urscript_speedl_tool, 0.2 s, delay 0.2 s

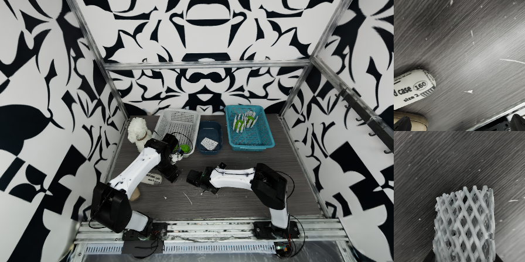R 84 877 357, 22 87 44, 78 11 -62, 43. L -146 771 350, 1 100 0, 79 0 -61, 91. Camera 907, 0 78 63, 100 0 0

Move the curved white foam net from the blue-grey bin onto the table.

speedl(in_tool([-0.002, -0.002, -0.002, 0.01, -0.01, 0.00]), a=5) # right
rq_move(138) # right
speedl(in_tool([-0.002, -0.001, 0.000, -0.01, -0.01, -0.01]), a=5) # left
rq_move(0) # left
